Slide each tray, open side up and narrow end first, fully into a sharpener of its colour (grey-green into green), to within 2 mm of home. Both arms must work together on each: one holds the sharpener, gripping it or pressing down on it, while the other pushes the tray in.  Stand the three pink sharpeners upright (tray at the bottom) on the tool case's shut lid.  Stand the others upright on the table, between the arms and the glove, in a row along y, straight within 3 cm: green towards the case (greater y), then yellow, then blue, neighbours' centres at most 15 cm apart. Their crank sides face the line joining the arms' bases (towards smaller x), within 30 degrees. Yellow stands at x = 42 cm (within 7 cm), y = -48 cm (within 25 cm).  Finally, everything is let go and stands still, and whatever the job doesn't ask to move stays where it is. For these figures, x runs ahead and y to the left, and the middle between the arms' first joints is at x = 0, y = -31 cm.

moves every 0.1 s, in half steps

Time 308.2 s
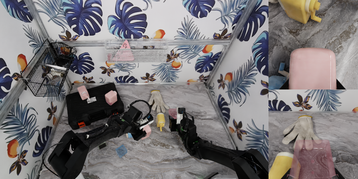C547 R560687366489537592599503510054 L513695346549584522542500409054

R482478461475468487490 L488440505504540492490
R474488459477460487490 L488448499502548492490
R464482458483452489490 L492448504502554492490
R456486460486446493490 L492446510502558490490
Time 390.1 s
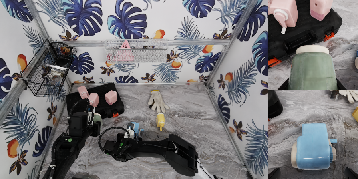C547 R496703343520558579597499477092 L446675349510568573599500487056

R500504500 L496492506
L500496504
hold
hold
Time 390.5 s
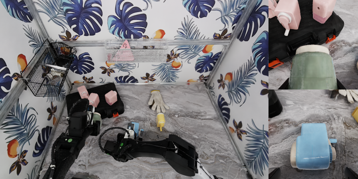C547 R496704343520558579597499477092 L446674349508566575599500489056

hold
hold
R505518514504500498500
R509532526508498498500
R509534526510498496500
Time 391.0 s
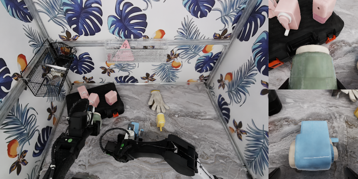C547 R497707344519557580597498478092 L446674349508566575599500489056

R508526534510498498500
R502512536510500500500
R498506534508500502500
R499504530508500502500
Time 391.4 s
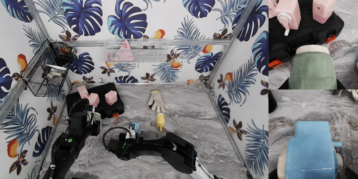C547 R498711348519556580598498478092 L446674349508566575599500489056

R501506524506500500500
R503506520
R503506520
R505508520
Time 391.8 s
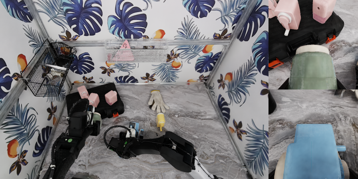C547 R498713351519556581598498478092 L446674349508566575599500489056

R505508518
R503504514
R502500508
R502498506
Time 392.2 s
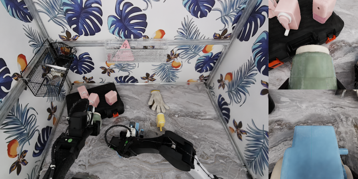C547 R498714352519555581598498478092 L446674349508566575599500489056

R502496504
R504498504
R504496504
R504496504
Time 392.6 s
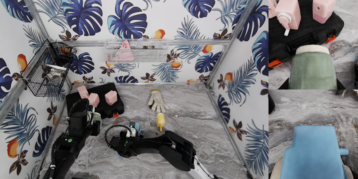C547 R499714353519555581598498478092 L446674349508566575599500489056

R502496504
R502496502
hold
hold
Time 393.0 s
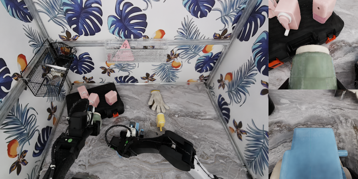C547 R499714353519554582598498478092 L446674349508566575599500489056

hold
R500500500500500500460
R500500500500500500460
R498500500500500500460
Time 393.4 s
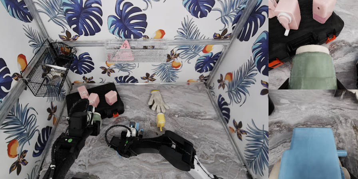C547 R499714353520554582598498478080 L446674349508566575599500489056

R498500500500500500460
R498500500500500500460
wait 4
R498468500
R498438500
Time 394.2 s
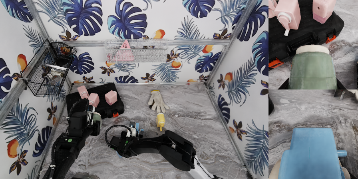C547 R499714353520554582598498478080 L446674349508566574599500489056

R498430500
R498406500502498506490
R502382500504496508490
R504362500504496510490
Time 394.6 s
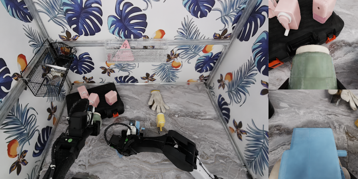C547 R500706353521555581597493479080 L446674349508566574599500489056

R498384502503496512490
R510392496501492512490 L520506505504500500490
R526400491498486508490 L542512510508498500490
R541394486496482508490 L559514517514498499490
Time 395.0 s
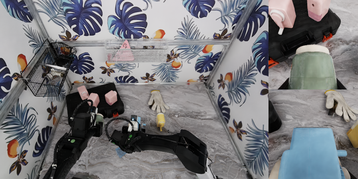C547 R503694352517555582598495482080 L451677349510567574599501486056

R528412491498486510490 L535502520514492499490
R531422489497480512490 L533494530520486497490
R539438484495474512490 L542490536524484497490
R555438477493468512490 L566500537526486497490
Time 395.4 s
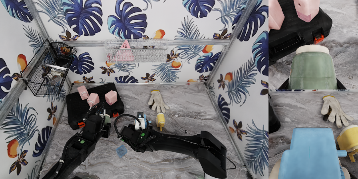C547 R511685349511557581599494491080 L460681351510564576599502485056

R531434487497476516490 L545494530522486497490
R525440489499472520490 L538488534522482495490
R529462485497468518490 L542484538524480495490
R549480474495462516490 L562492539524482495490
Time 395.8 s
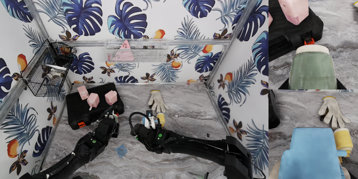C547 R521681347501560580600496502080 L470685353508560579599503487056

R551470476497460520490 L574496538520484495490
R541462478499458524490 L570486543520482493490
R535462478499456524490 L572476550520480491490
R509468484501464520490 L548462542521482489490
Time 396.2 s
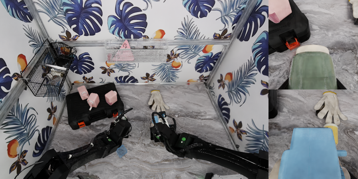C547 R535680344488564576599500516080 L483690356506559580599505489056

R509472482501462520490 L550468538516484491490
R517474479499458520490 L556478537510484492490
R535474474499454522490 L572488540504484496490
R541466472501454522490 L580498534498486496490
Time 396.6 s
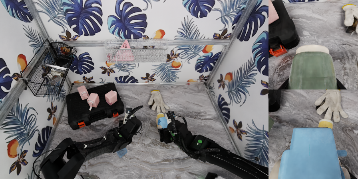C547 R544680342476565572596506527080 L495691361505558581600502492056

R534470466501448520490 L573504530494486498490
R530480459497444516490 L567510527492484502490
R508486464499452514490 L537506518494486504490
R508484460499448514490 L537512516492486506490
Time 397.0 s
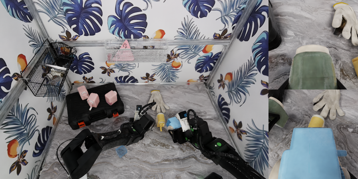C547 R555679340467566567593510536080 L507693365504561579600500495056

R516484457499444516490 L539516514488486505490
R530480459501446518490 L549516520488488505490
R520474457505446518490 L529522511492490506490
R500468456507442518490 L504524500496492508490
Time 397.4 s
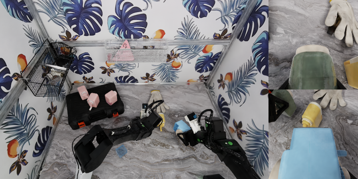C547 R566682336456570555586517548080 L515696367502566575600499498056

R492460462511444519490 L492524500498494508490
R489454471515452519490 L492520502500494506490
R485456475517458519490 L494516504500494506490
R483456479517462517490 L496514504502496506490
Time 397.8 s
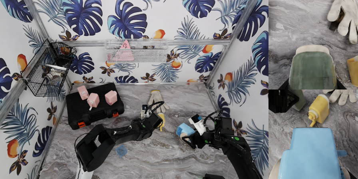C547 R570682332446570546578521559080 L515699367500567574600500500056

R483458483515468517490 L496512504502496504490
R479456489517474515490 L496512504502496504490
R474458493517480515490 L496516504502496504490
R474458495517484515490 L496520504502496504490
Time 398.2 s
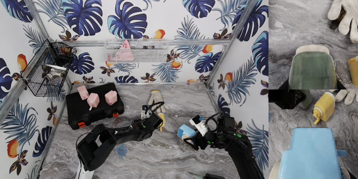C547 R571681330442570542573522565080 L515701367500567574600500500056

R476458499517488515490 L494520504502496504490
R478458501515490515490 L494516502502496504490
R478460503515490515490 L492510502502498506490
R480462501515492513490 L492508502502498506490
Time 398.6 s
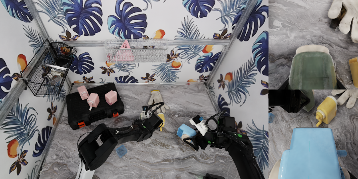C547 R570680330440568542571521567080 L516702367500567574600500500056

R484472499512494511490 L492508502502498506490
R488480499508496508490 L492508500502498506490
R492490502504496506490 L492508500502498506490
R496496504 L492506500502498506490
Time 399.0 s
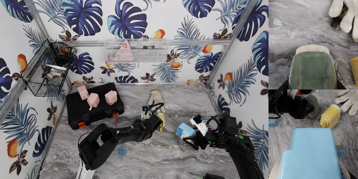C547 R568676330436563544568521570080 L515703367499568574600501500056

L494500502
R502502504 L496498502
R502504502 L498498502
R502502502
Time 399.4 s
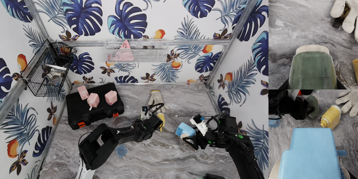C547 R568676330435562544568522570080 L515703367498567574600502501056

hold
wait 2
L500504500
L500508500
L500512500
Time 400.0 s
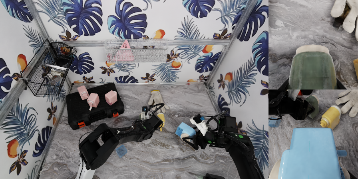C547 R568676330435562544568522570080 L515703367497567574600503501056

L500512500
L500510500
L500504500
hold
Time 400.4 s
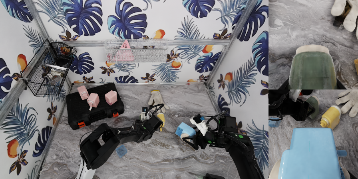C547 R568676330435562544568522570080 L515704367497567574600503501056

L500504498
hold
hold
hold
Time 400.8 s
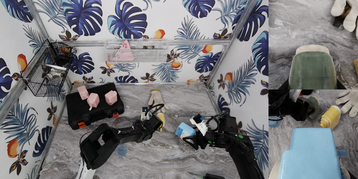C547 R568676330435562544568522570080 L515705367498566575600502501056

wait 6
L498504498
L498508498
L500508498
L500510498
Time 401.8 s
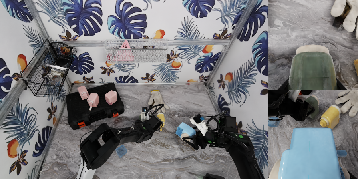C547 R568676330435562544568521570080 L515705367498566575600502501056

L498510498
L498510498
L498510498
L498510498
L498510498
L498510498
L498510498
L500508498
L500508498
L500508498
L500508498
L500508498
L500508498
L500502498
L502498500
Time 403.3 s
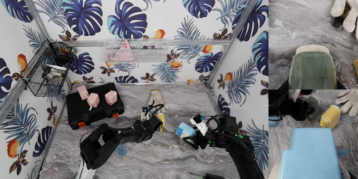C547 R568676330435562544568521570080 L515705368498566575600502501056

L502496500498500500508
L502494500
L502494500498500500514
L502492500
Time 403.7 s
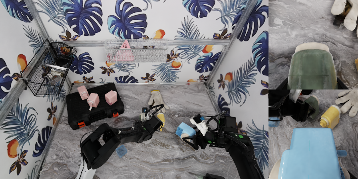C547 R568676330435562544568521570080 L515706367497567574600503501065

L502486502
L506476504502500496494
L508474504502500496514
L510472506502500496516
